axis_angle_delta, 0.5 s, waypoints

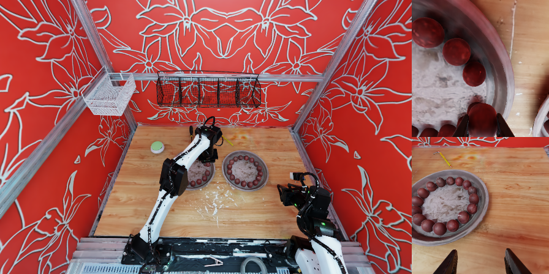R 250 -303 137, 85 14 -51, 13 -99 -6, 47. L 421 48 63, 4 -3 -100, 11 -99 3, 29. Camera -92 60 861, 66 0 -75, 1 -100 1

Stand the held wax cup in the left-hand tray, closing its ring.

right position: 0.0 0.0 0.0; rotation: 0.20 0.92 -0.35 0.2; gripper: 4.7
left position: 0.0 0.2 -2.7; rotation: 0.56 0.81 -0.15 2.6; gripper: 2.3
